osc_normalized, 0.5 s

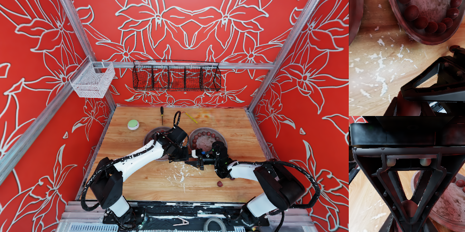R 243 -10 124, 7 97 -22, 99 -5 12, 28. L 244 1 135, 8 -48 -87, -11 -87 47, 29. Camera -92 60 861, 66 0 -75, 1 -100 1

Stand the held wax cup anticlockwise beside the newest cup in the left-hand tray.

[0.002, 0.000, 0.002, 0.012, -0.003, -0.001, -0.07, -0.001, 0.004, 0.004, -0.004, -0.001, -0.010, 0.51]
